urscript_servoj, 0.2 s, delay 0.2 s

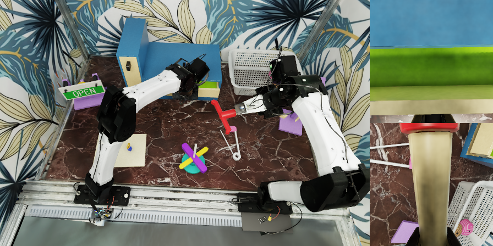R joints 10 73 79 -71 -4 -100, 282 -244 234, 39 14 -91, 85 32 42, 21. L joints -42 122 109 -55 -19 -39, 413 14 118, 47 1 -88, 2 -100 0, 14. Camera -173 6 848, 52 0 -86, 4 -100 2
servoj([0.1741, 1.2733, 1.3866, -1.2345, -0.0656, -1.7403]) # right
rq_move(195) # right
servoj([-0.7335, 2.1308, 1.8991, -0.9529, -0.3279, -0.6852]) # left
rq_move(215) # left

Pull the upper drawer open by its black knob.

rq_move(255) # right
servoj([-0.8327, 1.9798, 1.7137, -1.0345, -0.2855, -0.8110]) # left
rq_move(255) # left
